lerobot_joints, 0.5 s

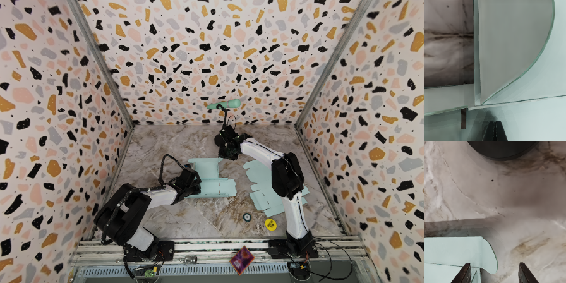R joints 32 126 104 -44 -1 40, 442 -30 75, 34 22 -91, -10 -96 -27, 43. L joints -32 88 33 1 0 -38, 286 123 16, 50 -31 -81, 0 -93 36, 0. Camera -129 63 868, 65 -3 -76, -2 -100 2
{"right_j1.pos": 31.8, "right_j2.pos": 126.3, "right_j3.pos": 104.1, "right_j4.pos": -44.4, "right_j5.pos": -1.0, "right_j6.pos": 40.3, "right_grip.pos": 47, "left_j1.pos": -32.3, "left_j2.pos": 88.4, "left_j3.pos": 32.5, "left_j4.pos": 1.2, "left_j5.pos": -0.1, "left_j6.pos": -38.0, "left_grip.pos": 0}

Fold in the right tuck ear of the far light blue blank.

{"right_j1.pos": 26.9, "right_j2.pos": 119.1, "right_j3.pos": 84.0, "right_j4.pos": -18.3, "right_j5.pos": -16.4, "right_j6.pos": 48.0, "right_grip.pos": 47, "left_j1.pos": -32.4, "left_j2.pos": 88.9, "left_j3.pos": 32.3, "left_j4.pos": -1.0, "left_j5.pos": 0.7, "left_j6.pos": -38.1, "left_grip.pos": 0}
